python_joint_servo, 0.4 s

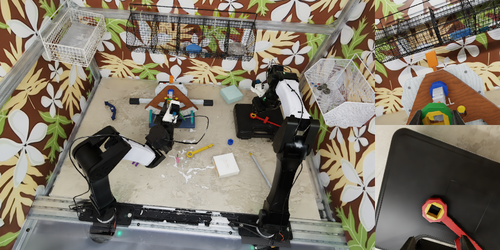R joints -2 128 124 -74 -5 -25, 483 -303 122, 19 8 -98, 39 -92 0, 45. L joints -42 102 38 80 -43 29, 392 101 229, 98 2 19, 8 -95 -31, 31. Camera -158 2 876, 57 2 -82, 8 -100 3
right.servo_j([-0.039, 2.240, 2.161, -1.283, -0.086, -0.433])
right.gripper.move(0.045)
left.servo_j([-0.741, 1.778, 0.663, 1.396, -0.749, 0.514])
left.gripper.move(0.031)

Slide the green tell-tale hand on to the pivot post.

right.gripper.move(0.046)
left.servo_j([-0.757, 1.788, 0.669, 1.397, -0.804, 0.424])
left.gripper.move(0.000)
